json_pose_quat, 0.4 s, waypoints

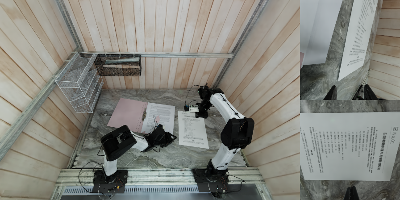R 338 -269 142, 0 8 -100, 99 -14 -1, 0. L 215 -99 50, 26 -84 -47, 15 -44 88, 37. Camera -126 72 876, 65 -1 -76, -1 -100 1
{"right": {"position": [0.338, -0.269, 0.142], "rotation": [0.029, -0.756, -0.653, -0.027], "gripper": 0.000}, "left": {"position": [0.215, -0.099, 0.050], "rotation": [0.510, 0.846, 0.135, 0.075], "gripper": 0.037}}

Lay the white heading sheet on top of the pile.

{"right": {"position": [0.336, -0.358, 0.071], "rotation": [0.039, -0.752, -0.657, -0.038]}, "left": {"gripper": 0.038}}
